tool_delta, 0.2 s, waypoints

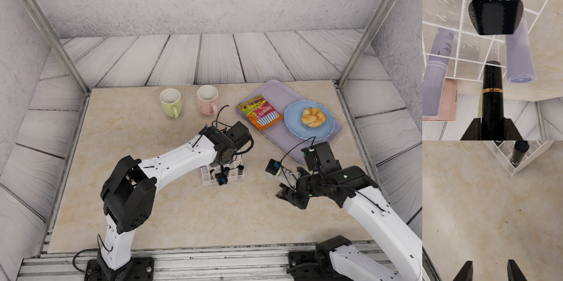R 205 736 279, -42 88 22, 48 1 88, 32. L -35 749 432, -31 78 54, -87 0 -50, 19. Camera 873, -1 85 53, 100 1 0

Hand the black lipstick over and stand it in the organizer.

R500500500500500500501 L507501504500501501488
